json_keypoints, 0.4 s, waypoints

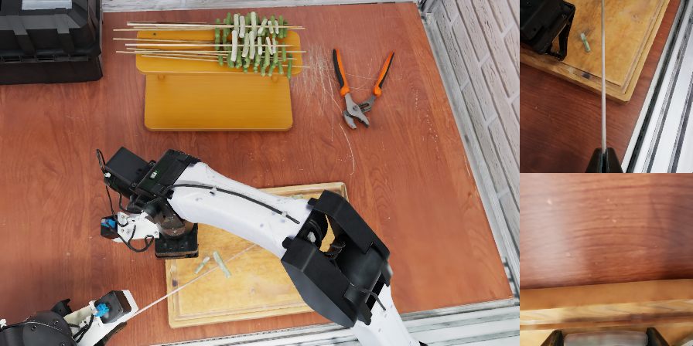R 243 39 35, 0 -1 -100, 100 5 0, 55. L 90 123 106, 35 -61 -71, -87 -50 -1, 1. Camera -4 -5 872, 40 -11 -91, -5 -99 10
{"right": {"points": [243.1, 40.7, 154.7, 205.7, 37.1, 34.7, 280.7, 40.9, 34.7]}, "left": {"points": [47.3, 196.9, 190.2, 80.7, 118.1, 105.5, 98.9, 128.4, 105.6]}}

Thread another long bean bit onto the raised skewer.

{"right": {"points": [243.1, 40.7, 154.7, 208.7, 37.4, 34.7, 277.7, 40.9, 34.7]}, "left": {"points": [47.3, 196.9, 190.2, 81.1, 118.3, 105.5, 98.5, 128.2, 105.6]}}
